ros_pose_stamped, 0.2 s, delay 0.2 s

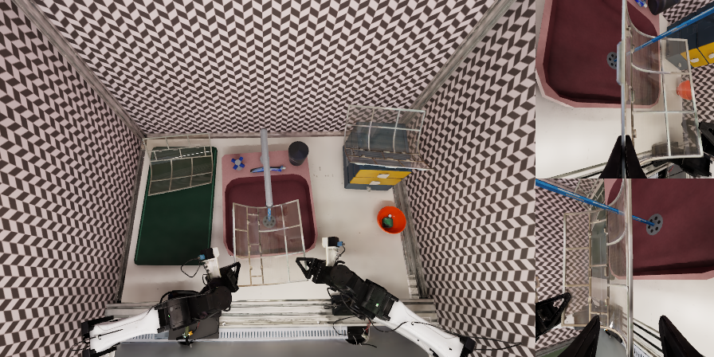R 146 -88 201, 45 70 -55, -3 -61 -79, 51. L 134 129 217, 62 -48 -63, 9 -75 66, 1. Camera 89 27 1150, 35 0 -94, -1 -100 0
right_pose: {position: {x: 0.1456, y: -0.0880, z: 0.2012}, orientation: {x: -0.873, y: 0.115, z: -0.204, w: 0.428}}
right_gripper: {position: 0.0512}
left_pose: {position: {x: 0.1344, y: 0.1292, z: 0.2173}, orientation: {x: 0.888, y: 0.154, z: 0.292, w: 0.320}}
left_gripper: {position: 0.0012}

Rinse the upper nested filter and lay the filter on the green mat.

right_pose: {position: {x: 0.1202, y: -0.1179, z: 0.2299}, orientation: {x: -0.872, y: 0.111, z: -0.205, w: 0.430}}
right_gripper: {position: 0.0516}
left_pose: {position: {x: 0.1350, y: 0.1292, z: 0.2177}, orientation: {x: 0.888, y: 0.154, z: 0.294, w: 0.319}}
left_gripper: {position: 0.0000}
